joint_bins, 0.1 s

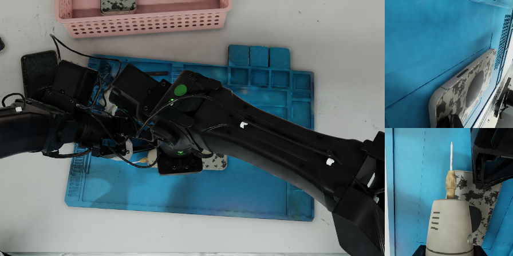R joints 55 112 89 -62 0 -39, 212 19 93, 5 7 -100, 99 8 5, 35. L joints -21 105 41 -3 49 -29, 250 69 21, -4 -79 -61, -3 -61 80, 0. Camera -5 -6 859, 32 0 -95, 0 -100 0

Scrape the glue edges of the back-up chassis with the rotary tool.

128 128 128 127 128 128 0 128 128 128 128 128 128 0
